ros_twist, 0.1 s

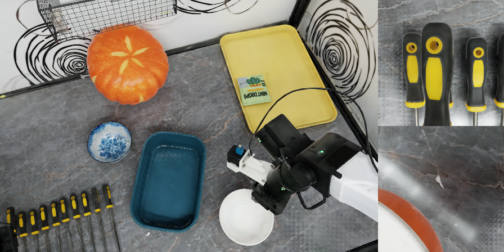R 225 -188 108, 1 28 -96, 56 -80 -23, 4. L 316 371 62, 28 0 -96, -1 -100 -1, 5. Camera 148 -3 754, 41 -13 -90, -31 -95 0

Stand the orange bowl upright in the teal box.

right_twist: {linear: {x: -0.008, y: -0.005, z: 0.105}, angular: {x: -0.01, y: 0.06, z: 0.00}}
right_gripper: {position: 0.000}
left_twist: {linear: {x: -0.012, y: 0.120, z: -0.024}, angular: {x: -0.02, y: 0.01, z: 0.15}}
left_gripper: {position: 0.000}
